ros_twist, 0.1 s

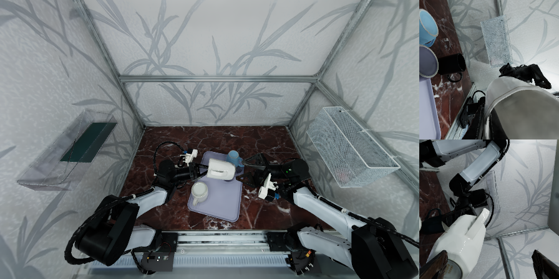R 205 -66 301, -3 99 10, 16 -10 98, 94. L 258 60 216, 20 -98 1, -22 -4 98, 7. Camera -49 60 799, 64 0 -77, 0 -100 0

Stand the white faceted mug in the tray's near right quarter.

right_twist: {linear: {x: 0.079, y: -0.046, z: -0.121}, angular: {x: -0.39, y: 0.63, z: -0.35}}
right_gripper: {position: 0.094}
left_twist: {linear: {x: -0.028, y: -0.018, z: -0.052}, angular: {x: 0.45, y: -0.47, z: -0.01}}
left_gripper: {position: 0.000}
